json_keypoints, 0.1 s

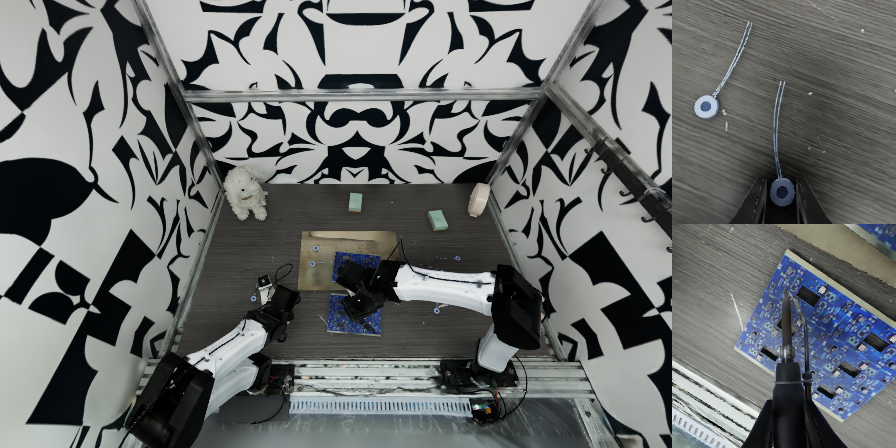R 155 34 89, 3 25 -97, 45 -87 -21, 23. L 203 281 14, 54 21 -81, 36 -93 0, 20. Camera -131 93 900, 60 -2 -80, -3 -100 0
{"right": {"points": [151.7, 4.6, 204.8, 145.7, 52.9, 93.1, 164.8, 15.9, 84.2]}, "left": {"points": [138.4, 255.8, 111.7, 210.4, 262.5, 13.8, 196.3, 299.4, 14.0]}}

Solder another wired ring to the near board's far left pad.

{"right": {"points": [151.8, 4.8, 204.8, 150.9, 43.1, 90.7, 159.8, 25.8, 86.5]}, "left": {"points": [137.9, 256.1, 110.7, 207.9, 264.4, 12.2, 196.4, 295.6, 12.2]}}
